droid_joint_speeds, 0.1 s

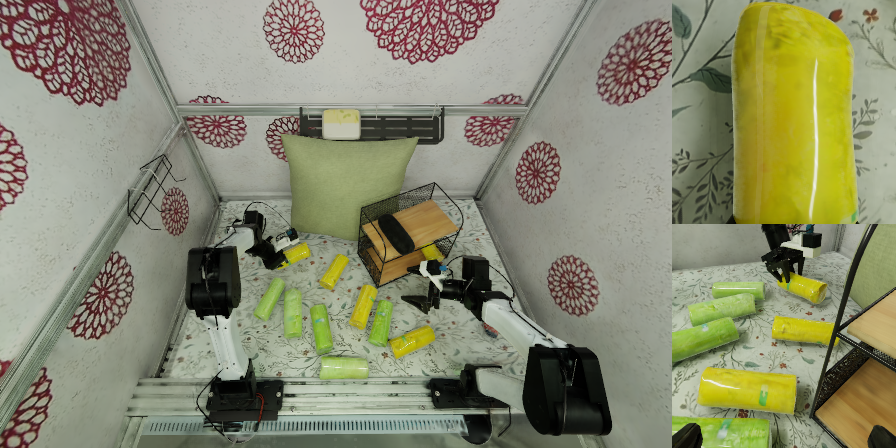R joints -1 71 30 -7 -65 -43, 259 -157 155, 31 90 -30, 94 -33 -1, 93. L joints 2 117 79 -40 27 61, 418 243 39, 20 -44 -87, -89 -46 3, 42. Camera -115 61 898, 63 -1 -78, -1 -100 0

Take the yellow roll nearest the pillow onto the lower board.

[0.00, 0.00, 0.00, 0.00, 0.00, 0.00, 0.01, -0.10, -0.14, 0.19, -0.31, 0.00, -0.02, 1.00]
